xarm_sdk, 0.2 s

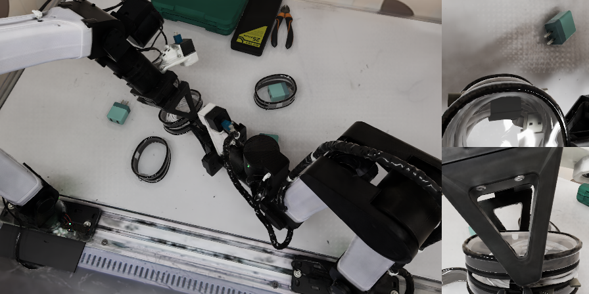R 219 38 107, 52 85 -13, 85 -52 0, 8. L 252 83 107, -5 -59 -81, -40 -73 56, 78. Camera -85 -81 698, 42 10 -90, 22 -98 0
right.set_servo_cartesian([219.0, 38.4, 107.3, 179.6, -82.5, 58.9])
right.set_gripper_position(75)
left.set_servo_cartesian([252.5, 83.0, 107.0, 145.5, -11.3, -21.1])
left.set_gripper_position(708)

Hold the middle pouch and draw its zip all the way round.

right.set_servo_cartesian([224.1, 33.5, 106.9, 180.9, -81.8, 58.6])
right.set_gripper_position(38)
left.set_servo_cartesian([238.4, 92.8, 107.0, 144.9, -12.6, -27.3])
left.set_gripper_position(607)
